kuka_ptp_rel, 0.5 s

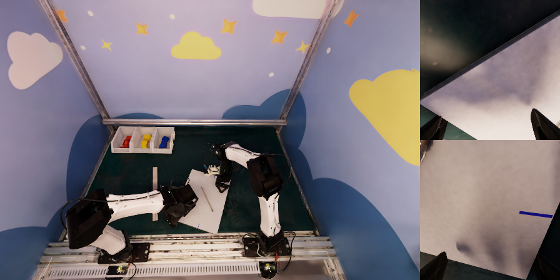R joints 26 118 85 -66 -7 -48, 298 -138 29, -21 5 -98, 93 -30 -21, 95. L joints -59 87 46 -36 -1 -101, 146 66 26, 13 -16 -98, 66 -73 21, 95. Camera -156 -26 891, 67 -5 -74, -4 -100 3

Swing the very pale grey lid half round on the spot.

R: PTP_REL {A1 -0.53, A2 -9.58, A3 -13.54, A4 7.05, A5 -2.28, A6 15.59}
R: GRIP(96.1)
L: PTP_REL {A1 11.38, A2 1.80, A3 2.05, A4 0.91, A5 1.68, A6 4.33}
L: GRIP(95.5)
